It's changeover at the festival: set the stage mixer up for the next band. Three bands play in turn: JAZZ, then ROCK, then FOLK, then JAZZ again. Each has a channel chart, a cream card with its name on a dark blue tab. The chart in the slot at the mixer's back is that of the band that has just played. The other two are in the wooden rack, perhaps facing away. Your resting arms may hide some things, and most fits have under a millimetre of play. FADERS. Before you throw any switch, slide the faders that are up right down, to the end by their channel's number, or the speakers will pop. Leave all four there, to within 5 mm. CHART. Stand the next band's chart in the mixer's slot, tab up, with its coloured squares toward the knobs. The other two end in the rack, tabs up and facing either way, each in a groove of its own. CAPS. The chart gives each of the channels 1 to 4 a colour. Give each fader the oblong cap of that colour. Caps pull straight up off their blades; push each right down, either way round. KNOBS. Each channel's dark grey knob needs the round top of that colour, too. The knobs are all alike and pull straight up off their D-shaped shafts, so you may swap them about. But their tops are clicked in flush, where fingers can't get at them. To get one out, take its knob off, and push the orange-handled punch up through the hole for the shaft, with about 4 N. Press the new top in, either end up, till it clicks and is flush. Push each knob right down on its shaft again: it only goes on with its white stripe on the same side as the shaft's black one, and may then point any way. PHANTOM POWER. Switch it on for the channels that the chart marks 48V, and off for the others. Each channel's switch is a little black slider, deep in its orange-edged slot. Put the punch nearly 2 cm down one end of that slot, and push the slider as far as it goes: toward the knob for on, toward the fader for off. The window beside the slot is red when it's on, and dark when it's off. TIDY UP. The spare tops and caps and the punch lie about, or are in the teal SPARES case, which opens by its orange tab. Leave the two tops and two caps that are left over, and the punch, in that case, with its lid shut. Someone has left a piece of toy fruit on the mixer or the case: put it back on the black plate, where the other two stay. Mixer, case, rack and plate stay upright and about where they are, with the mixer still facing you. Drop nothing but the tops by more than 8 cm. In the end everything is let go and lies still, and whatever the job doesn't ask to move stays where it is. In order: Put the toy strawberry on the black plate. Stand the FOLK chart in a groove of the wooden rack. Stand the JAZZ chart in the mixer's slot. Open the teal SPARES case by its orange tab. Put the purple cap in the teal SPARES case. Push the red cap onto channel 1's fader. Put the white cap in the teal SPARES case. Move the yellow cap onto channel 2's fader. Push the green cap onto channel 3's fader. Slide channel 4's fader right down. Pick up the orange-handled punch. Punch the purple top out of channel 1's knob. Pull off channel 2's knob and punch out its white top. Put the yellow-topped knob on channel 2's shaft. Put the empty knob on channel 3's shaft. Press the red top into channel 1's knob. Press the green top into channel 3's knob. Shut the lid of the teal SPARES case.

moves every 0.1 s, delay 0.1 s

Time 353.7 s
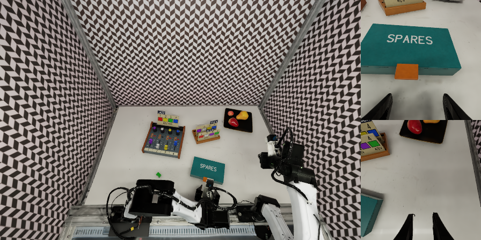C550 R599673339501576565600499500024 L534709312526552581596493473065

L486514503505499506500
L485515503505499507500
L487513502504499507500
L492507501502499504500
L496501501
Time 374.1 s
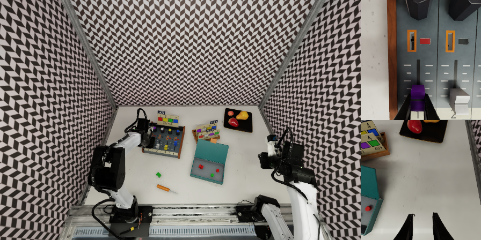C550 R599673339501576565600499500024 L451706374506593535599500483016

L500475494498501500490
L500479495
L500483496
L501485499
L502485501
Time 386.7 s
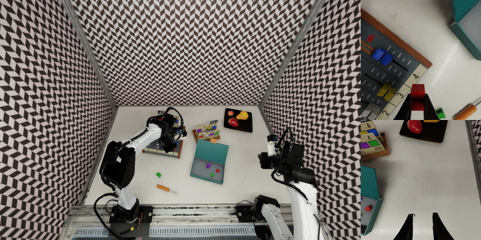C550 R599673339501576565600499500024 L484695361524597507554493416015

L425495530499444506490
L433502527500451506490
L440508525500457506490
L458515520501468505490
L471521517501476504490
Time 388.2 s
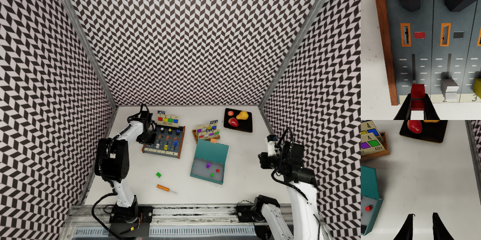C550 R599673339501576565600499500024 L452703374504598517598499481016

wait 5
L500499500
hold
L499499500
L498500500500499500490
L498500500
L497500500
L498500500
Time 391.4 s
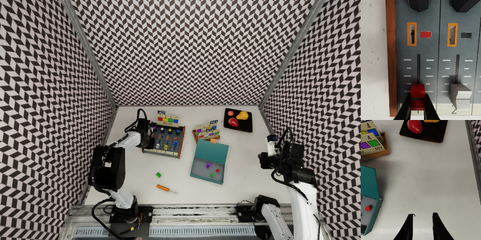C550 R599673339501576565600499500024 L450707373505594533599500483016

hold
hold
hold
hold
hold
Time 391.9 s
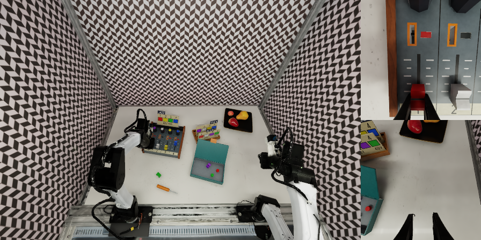C550 R599673339501576565600499500024 L450707373506594534599500483016

hold
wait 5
L500500499500500500516
L500500499499500500516
L500500499499500500514
L501499502
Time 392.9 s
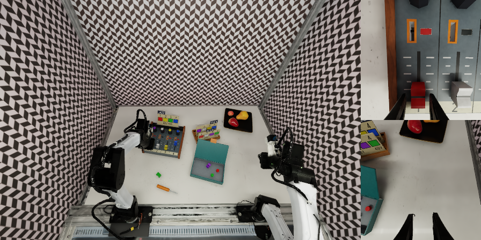C550 R599673339501576565600499500024 L450707372506595532598500483030

L502498504
L502498504
L501492502
L501486501
L508476497
L514467496
L519472495
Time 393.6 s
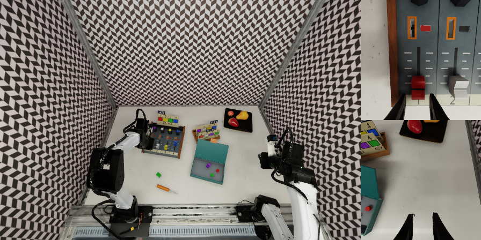C550 R599673339501576565600499500024 L451702371506594533598500482030

L521482494
L518493493
L514496495499497501500
L511495498501497501500
L508494501502497501500
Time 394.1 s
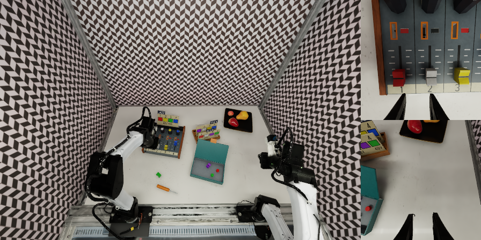C550 R599673339501576565600499500024 L458699368507594532598499480030

L508494502502497500500
L508495501502497500500
L509495501
L509495501
L506496502
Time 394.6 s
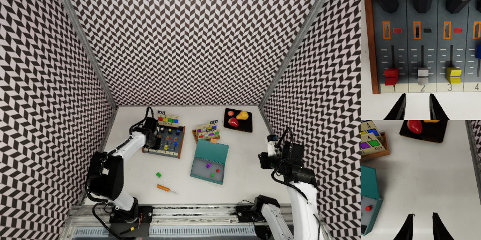C550 R599673339501576565600499500024 L461698367507594532598500481030

L503496502
L501496503
L501496503
L501496503
L501496503
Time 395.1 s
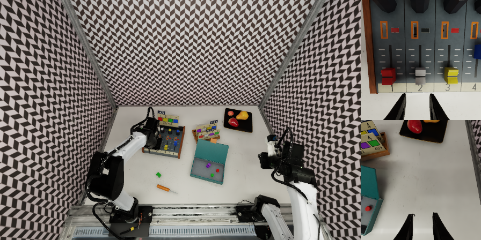C550 R599673339501576565600499500024 L462698367506594533598500482030

L502496503
L502496503
L501497502
L500498502
hold
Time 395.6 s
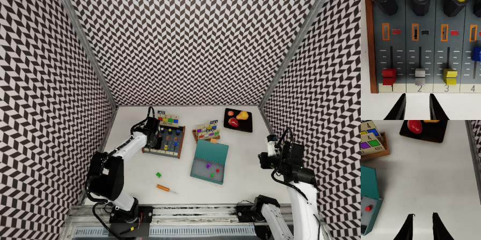C550 R599673339501576565600499500024 L462698368506594534599500483030

hold
hold
L501505502500500500510
L502510504500500500510
L503516506500500500505
L503520506
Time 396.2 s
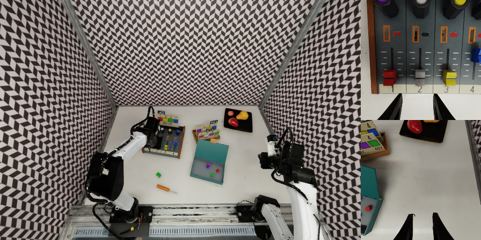C550 R599673339501576565600499500024 L462697369506593535599500483040

L502524504
L501525501497501501500
L501524500497501501500
L500523498497501501500
L500523498496501501500
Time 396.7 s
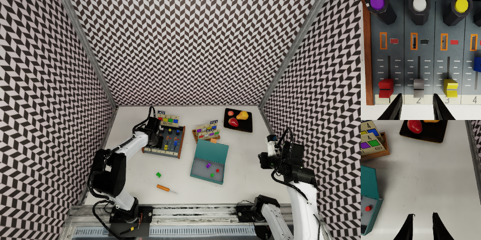C550 R599673339501576565600499500024 L463700372506593537599500483040

L500523497496501501500
L500523497496501501500
L499520496497501501500
L499518495497501501500
L499517495496501501500
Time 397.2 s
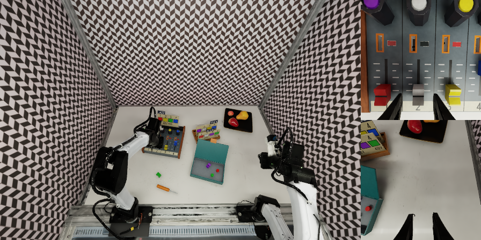C550 R599673339501576565600499500024 L464702373506593537599500483040

L499516494496501501500
L499516494496501501500
L499514494496501501500
L499509496
L500503499
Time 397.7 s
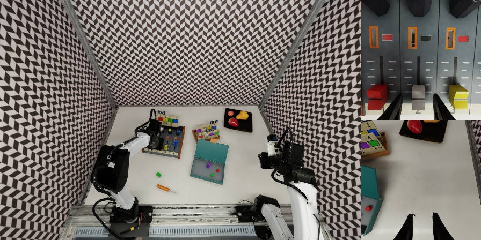C550 R599673339501576565600499500024 L463706371506594534599500483040

hold
hold
hold
L500500500500500500460
L500500499500500500460
L500500499500500500484
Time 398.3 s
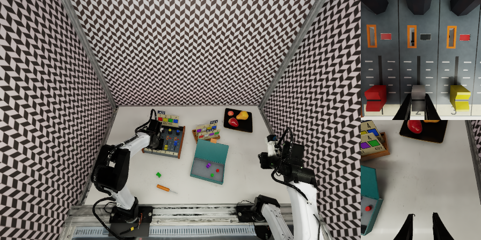C550 R599673339501576565600499500024 L463706371506594534598500483016

L500500500500500500485
L500500499500500500485
L500500500500500500485
L500497501
L500494503502500500490
L501487503
L501480503
L500477501501500500490
L500476500500500500490
L500479500
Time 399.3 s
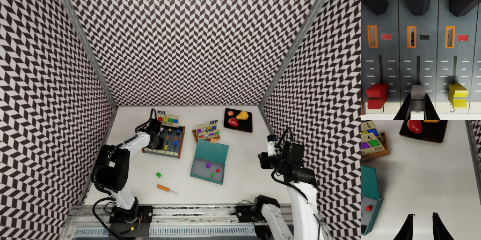C550 R599673339501576565600499500024 L463705371506594533598500483016

L500482500
L500485501
L500485501
L500485502
L501485502
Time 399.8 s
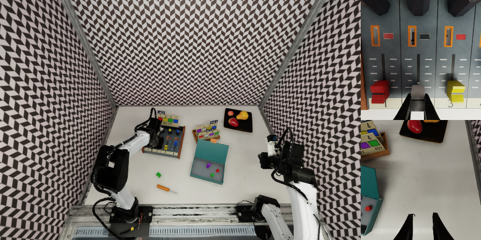C550 R599673339501576565600499500024 L463704370505595531598500482016

L501487503
L501491503
L500497501
L500500501
hold
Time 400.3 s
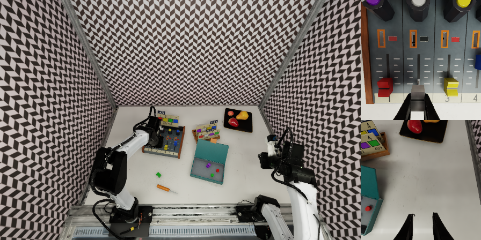C550 R599673339501576565600499500024 L463700371506594533598500483016

hold
L503496500500497499490
L506492499500495498490
L519485493500489497490
L530480488500483496490
L546482480499481497490
L553487475499478498490
L557497471498478500490
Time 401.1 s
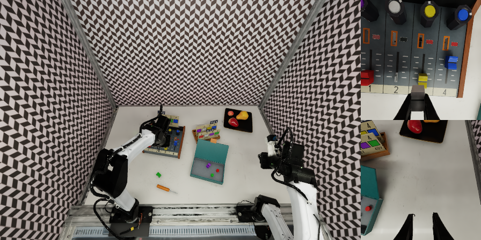C550 R599673339501576565600499500024 L477693368507593535600496491016

L557506470497476501490
L555517471496476503490
L554522472496476505490
L551524473498479506490
L550525475499482507490
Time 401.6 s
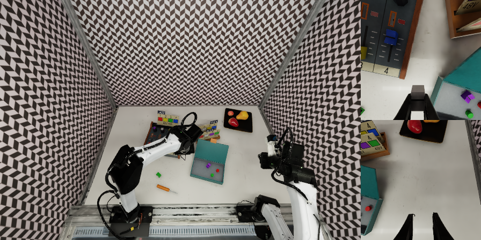C550 R599673339501576565600499500024 L510694354503594534599494509016

L539528478499484507490
L532530482499485507490
L515534488500487507490
L505537493500489506490
L496539497500492506490
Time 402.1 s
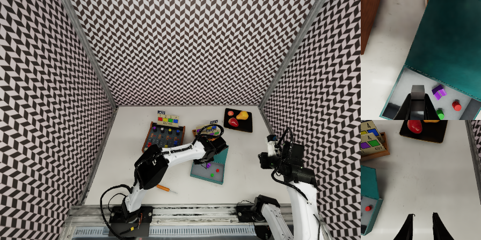C550 R599673339501576565600499500024 L527702347497595532598496520016

L493540500501494505490
L492537500501496506490
L491534499501497506490
L493525500501498505490
L491521499501498505490
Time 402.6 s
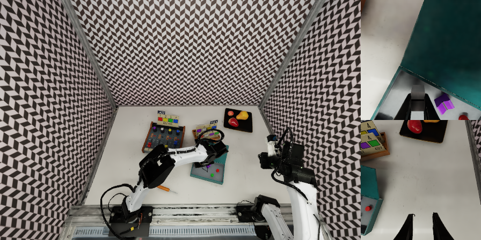C550 R599673339501576565600499500024 L527709347496595532597496524016

L491518499501498506490
L490518498500498506490
L489518498500498507490
L489518498500498507490
L490516498500499506490
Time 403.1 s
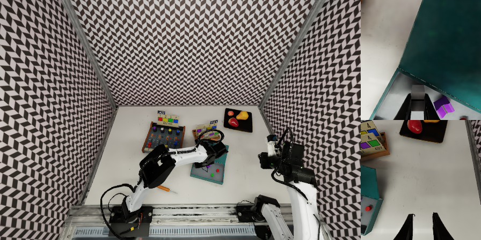C550 R599673339501576565600499500024 L527711347495594533597497525016

L493510498500499504490
L497503499
hold
hold
hold
